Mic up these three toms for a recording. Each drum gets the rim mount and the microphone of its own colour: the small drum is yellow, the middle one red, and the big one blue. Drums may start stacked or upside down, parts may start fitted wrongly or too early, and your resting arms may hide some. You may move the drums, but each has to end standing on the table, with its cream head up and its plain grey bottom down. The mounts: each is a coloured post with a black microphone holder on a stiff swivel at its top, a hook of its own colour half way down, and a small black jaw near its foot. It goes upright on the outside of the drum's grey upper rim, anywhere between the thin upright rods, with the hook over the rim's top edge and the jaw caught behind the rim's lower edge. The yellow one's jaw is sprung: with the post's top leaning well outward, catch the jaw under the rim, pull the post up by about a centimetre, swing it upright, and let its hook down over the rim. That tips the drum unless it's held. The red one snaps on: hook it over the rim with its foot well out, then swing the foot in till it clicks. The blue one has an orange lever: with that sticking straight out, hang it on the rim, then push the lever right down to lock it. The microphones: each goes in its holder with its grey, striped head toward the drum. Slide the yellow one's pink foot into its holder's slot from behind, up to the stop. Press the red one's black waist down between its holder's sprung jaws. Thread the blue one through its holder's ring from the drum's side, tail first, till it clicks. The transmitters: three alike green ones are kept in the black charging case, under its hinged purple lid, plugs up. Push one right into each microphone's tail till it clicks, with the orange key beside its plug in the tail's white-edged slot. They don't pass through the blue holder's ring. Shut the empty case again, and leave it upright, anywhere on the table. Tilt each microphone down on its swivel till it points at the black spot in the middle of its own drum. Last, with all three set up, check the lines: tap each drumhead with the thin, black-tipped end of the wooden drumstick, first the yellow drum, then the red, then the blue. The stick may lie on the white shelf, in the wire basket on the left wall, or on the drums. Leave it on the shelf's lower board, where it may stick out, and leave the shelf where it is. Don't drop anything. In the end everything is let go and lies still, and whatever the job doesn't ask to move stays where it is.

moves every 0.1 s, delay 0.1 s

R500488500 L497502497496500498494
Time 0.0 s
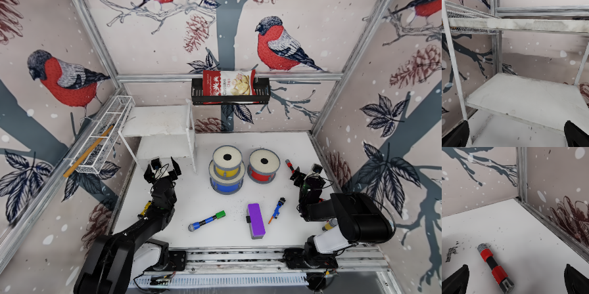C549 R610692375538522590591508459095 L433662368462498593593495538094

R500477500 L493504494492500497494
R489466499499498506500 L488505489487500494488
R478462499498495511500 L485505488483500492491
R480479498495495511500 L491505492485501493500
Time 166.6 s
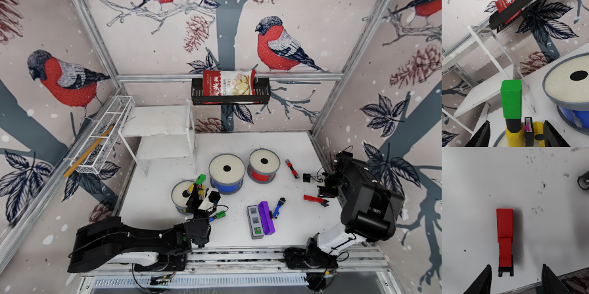C549 R620702352492599508530495595050 L481666338492502600584555506052

R496504487494500502500
R496504487494500502500
R496503487494500502500
R496503487494500502500
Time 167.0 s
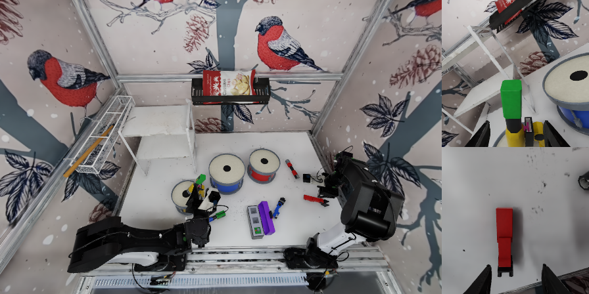C549 R620702352492599507529495595050 L481666338492502600584555506052

R497502489494500502500
R497502492496500501500
R498501495
R499499498
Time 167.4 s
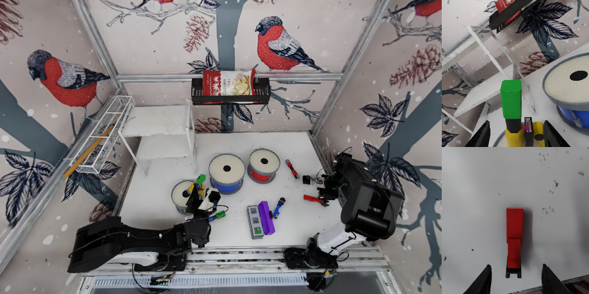C549 R619703349491600503530500596050 L481666338492502600584555505052

hold
hold
hold
hold
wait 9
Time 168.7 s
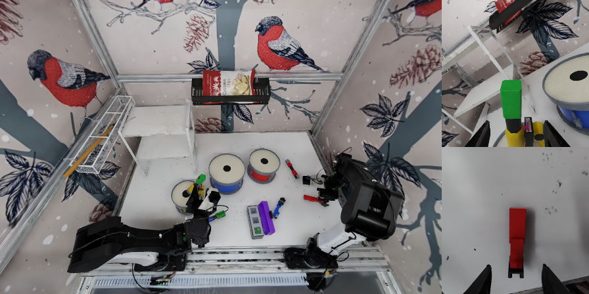C549 R619703349491600502530501596050 L481666338492502600584555505052

hold
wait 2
R499509501
R498518501500501500500
R497526502
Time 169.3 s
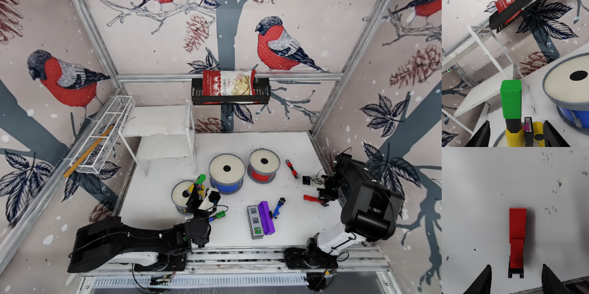C549 R619705348491600502530501596050 L481666338492502600584555505052

R498530504
R498529507501502499500
R498529508
R499524508
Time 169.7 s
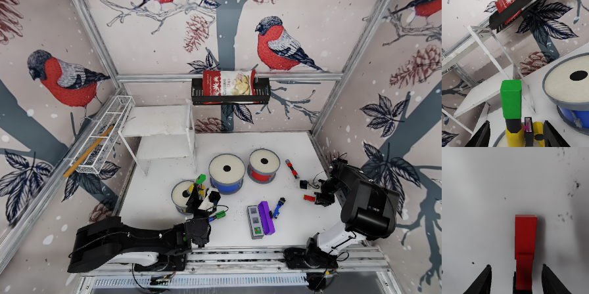C549 R618712347491600502531501595050 L481666338492502600584555505052

R500521508
R500514507
R500510506
R500508504499500500460
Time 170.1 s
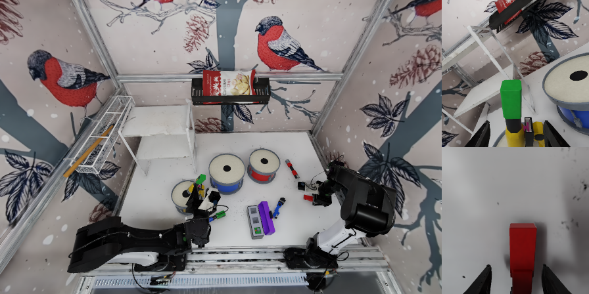C549 R618716348492600503532499595050 L481666338492502600584555505052

R499507502499500501460
R499507502499500501469
R499507501499500501480
R499507501499500501480
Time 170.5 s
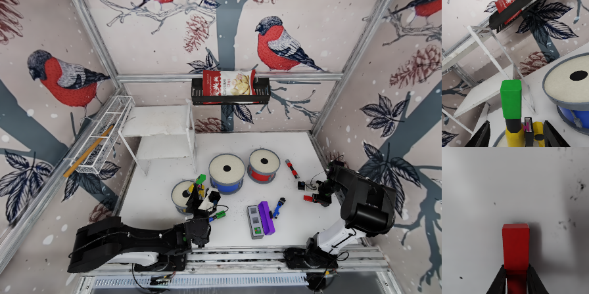C549 R618716349492600504532499595021 L481666338492502600584555505052

R499507501499500501480
R499500501
R499494501
R499488501
R499482501
R499483502
R499487502
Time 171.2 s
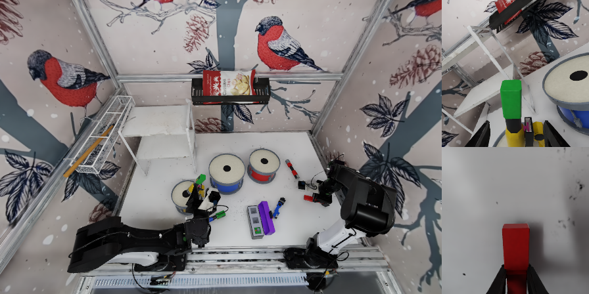C549 R618714349492600502532500595021 L481666338492502600584555505052

R499490501
R499491502
R499491503
R500491504
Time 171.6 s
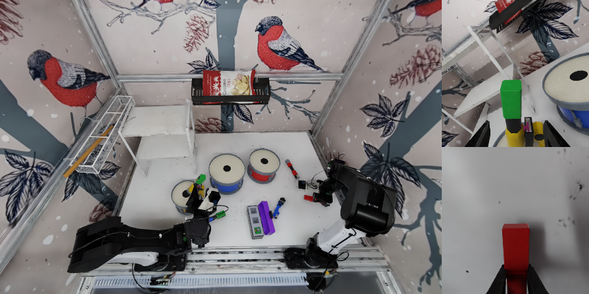C549 R618713348491600501532502595021 L481666338492502600584555505052

R500491504
R500493503
R499496501
hold
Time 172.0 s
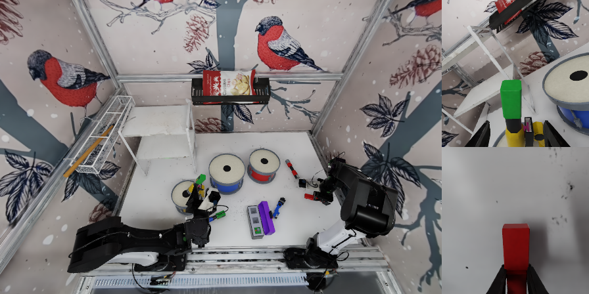C549 R618711349492600503532500595021 L481666338492502600584555505052

hold
hold
hold
R494490502502497500490 L502500498496502499500
R488480503504494499490 L504500496493504498500
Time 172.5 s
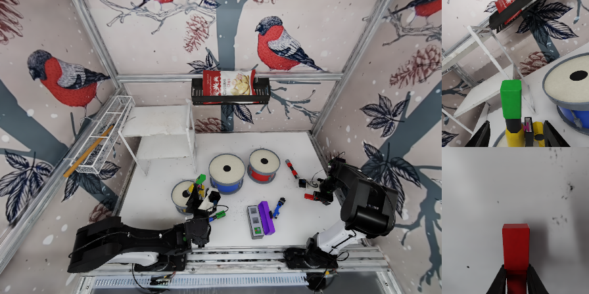C549 R617711349492600502531500595021 L481667338493502600583556505052

R477473505508488498490 L509497494487507495500
R469471506511484497490 L514498492483509493500
R475481503508487498490 L510504493484508497500
R472488499508486498490 L508512492482509499500
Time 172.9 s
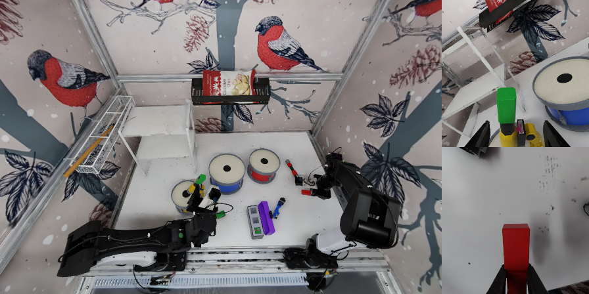C549 R609700352495599514518487598021 L485663337502514599587548492052

R469492496507484498490 L508513492479509498500
R462490496510480497490 L513505492477510495500
R462486499513478496490 L516500492476511492500
R464487498514479495490 L517502493475511493500
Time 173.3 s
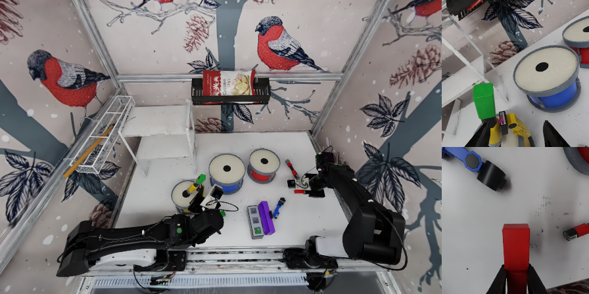C549 R597695350493597522499478598021 L490666335514533593586542472052

R466489498514479495490 L518504493475511493500
R467490499515479494490 L521502493475512493500
R468490500516480493490 L523500493475512492500
R468490500517480493490 L525498493475512491500
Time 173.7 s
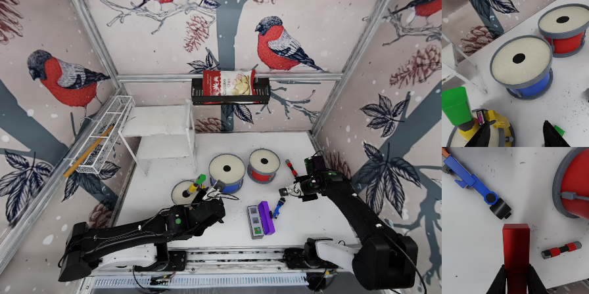C549 R583690347489594533475465590021 L495668334525554580584529454052

R469490500518481493490 L527496493476513491500
R470491500518481494490 L529495494476513490500
R469491499518482494490 L530493494476514490500
R469491499519482494490 L532492495476514490500
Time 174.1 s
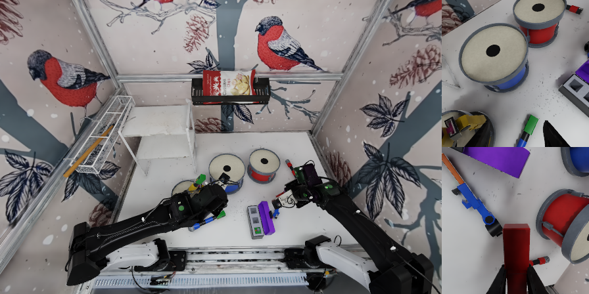C549 R571686342483589543452455575021 L502669334537570561580510441052

R468491498520482494490 L534490494477514490500
R468491497520483495490 L535490495477515490500
R468490497521483495490 L535489495477515490500
R467490496521483496490 L536488497477515489500
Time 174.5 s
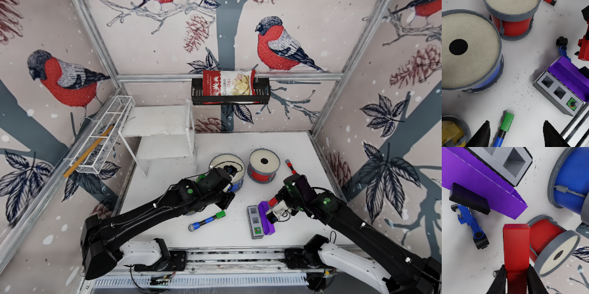C549 R559684335475583550434448553021 L511670335547580538574488433052

R467491495521484496490 L537487497478515489500
R467491493522484497490 L537487497478516489500
R466491492522485498490 L537487497478516489500
R471491494520488499490 L537486498478515489500
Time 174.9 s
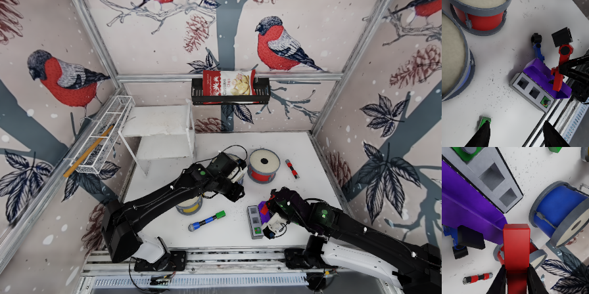C549 R549684327466576555421445526021 L522669336557581512564466431052

R475491497518492500490 L538486498477515489500
R485492505514498502490 L536486498479514489500
R491493510510502503490 L531487498481513490500
R495494513508504503490 L524488496484511492500
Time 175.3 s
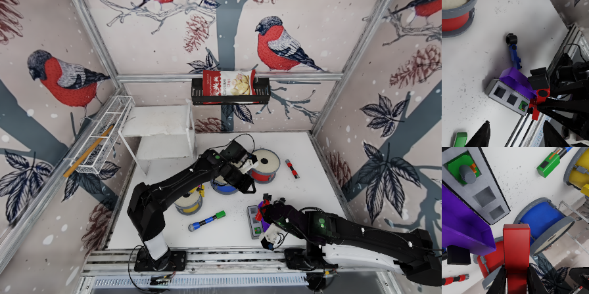C549 R544683323461571558417445512021 L533669339563577488553447434052

R495494512507503503490 L517487495488508493500
R495495512506503503490 L513489495491506494500
R494495511506503503490 L511491495493505495500
R494495509505502503490 L511493497495504496500
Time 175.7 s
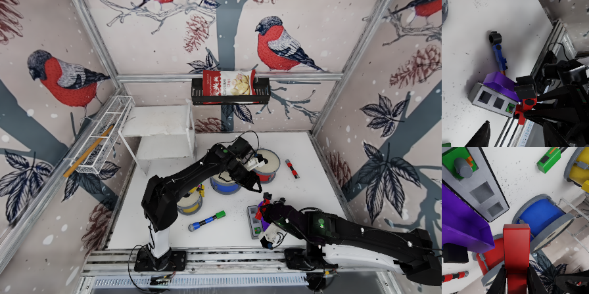C549 R544682324461570561418444512021 L538669338565572477547438437052

R495495507504502503490 L511494498496504496500
R496495504502501503490 L511494497496504496500
R497498502 L512494497497504496500
L512494498497503496500
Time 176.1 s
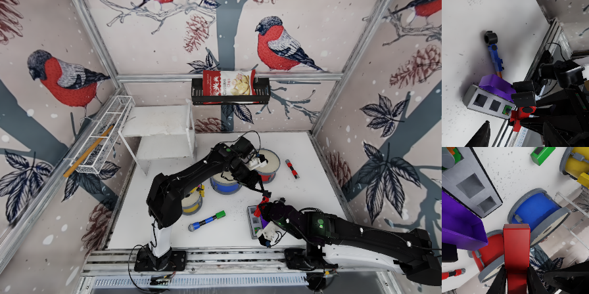C549 R542681326460566564420441511021 L540670339565571474546435439052

L509493498498503496500
L507492497498502496500
L506490497499502496500
L505490497499502496500
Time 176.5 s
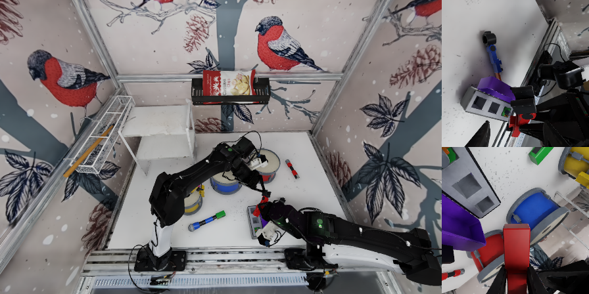C549 R542681326460566564420441511021 L541671339565570472545434440052

L505490497499502497500
L505490497499502497500
L504492498499502497500
L503496497
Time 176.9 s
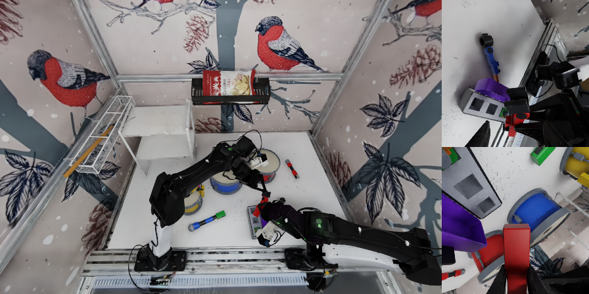C549 R542681326461567563419442511021 L542668339567569472543433439052

L501500498
hold
hold
hold
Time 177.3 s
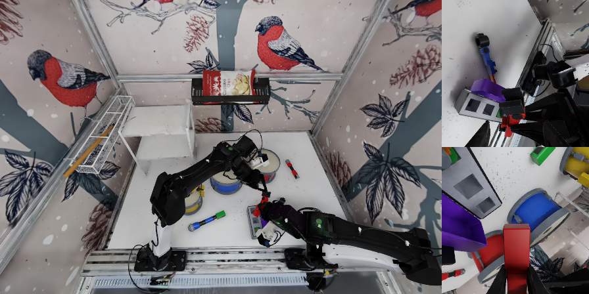C549 R542681326461567563419442511021 L543669338567568470542432440052

hold
L501502500498498500500
L502504499495496501500
L504509498489493501500
L506514498484490502500
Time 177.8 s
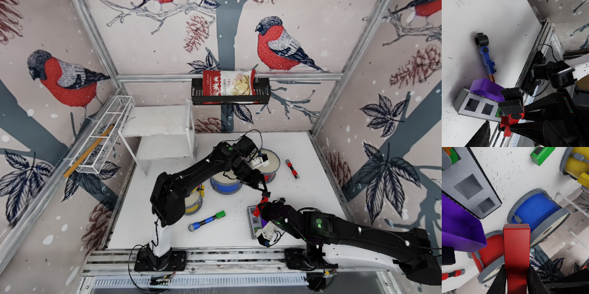C549 R542681326461567563419442511021 L543668338567567470543431441052

L507519497481488503500
L507521497480487503500
L511521495485490502500
L514518494490493501500
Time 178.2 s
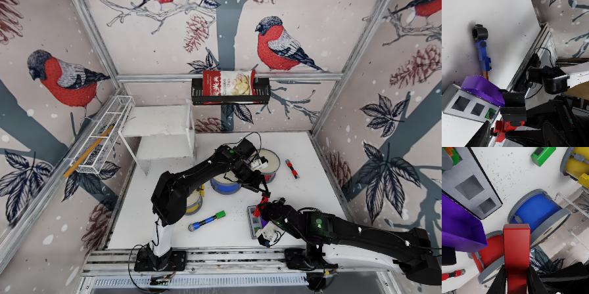C549 R542681326461567563419442511021 L545673337569564466550424459052

L515514495495496500500
L513513496497497500500
L509514498497497500500
L506513499498497501500
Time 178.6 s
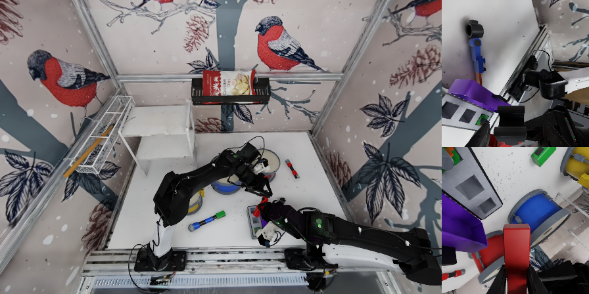C549 R542681326461567563419442511021 L549675335570562465550422462052

L503512500498497501500
L501510500498498501500
L500509501498498501460
L499509501499498502460
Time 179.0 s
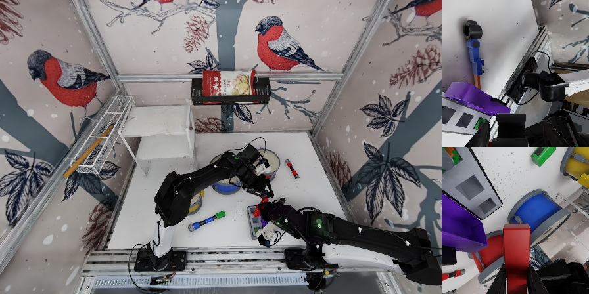C549 R542681326461567563419442511021 L550676335571562465550422463033

L499509501498498502467
L500506499498499501476
L500506499498499501476
L499505499499499501476
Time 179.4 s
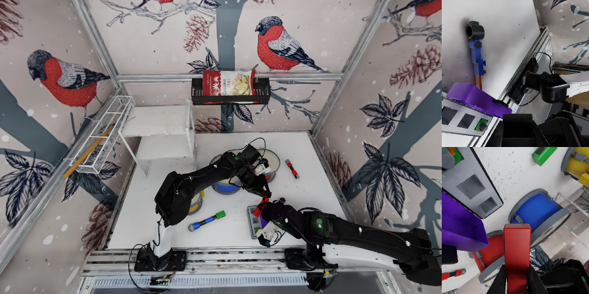C549 R543682326461567563419442511021 L550677335571561465550422464025

L499504499502501501490
R498498501 L499503499505502501490
R498497501 L500501499510506500490
R498497501 L500500499515509499490
